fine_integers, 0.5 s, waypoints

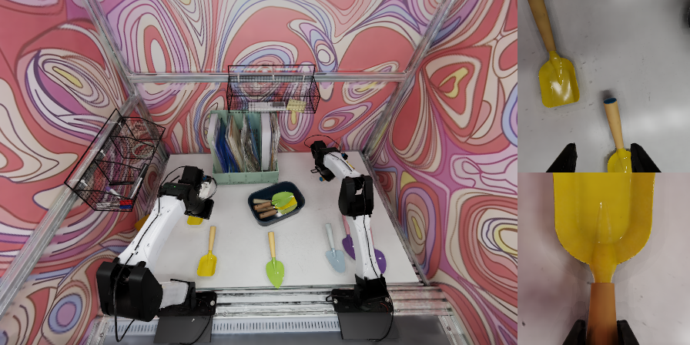R 547 -316 37, 25 -48 -84, -89 -46 0, 22. L 280 257 169, 31 -6 -95, -23 -97 -2, 40. Camera -127 55 880, 64 -1 -77, -2 -100 0
54691,-31579,3675,23644,-14348,6915,2171,27997,25725,16912,30589,-3663,5011,4030

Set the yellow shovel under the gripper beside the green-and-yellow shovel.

49246,-17736,14193,26738,-10219,9017,0,26586,28457,15278,30873,-301,5735,4034
